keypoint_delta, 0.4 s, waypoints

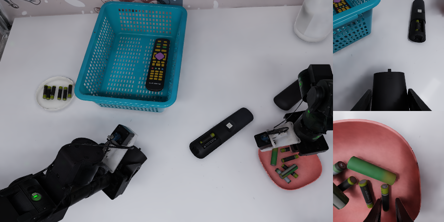R 298 703 272, 0 100 0, -17 0 99, 19. L -111 641 217, 49 68 54, 74 -1 -67, 49. Camera 724, -3 88 47, 100 3 0

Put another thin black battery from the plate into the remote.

R499503498499501504500501495 L500500500497500503504500497
